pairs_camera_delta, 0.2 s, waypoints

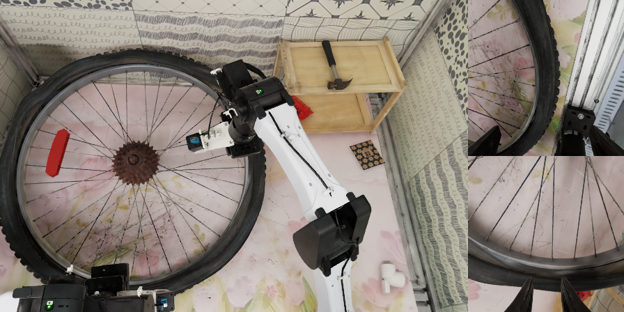R -4 -27 785, -21 29 93, -27 -94 23, 31. L -215 277 641, 1 24 97, 10 96 -24, 92. Camera 881, 4 -47 -88

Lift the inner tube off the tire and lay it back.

done
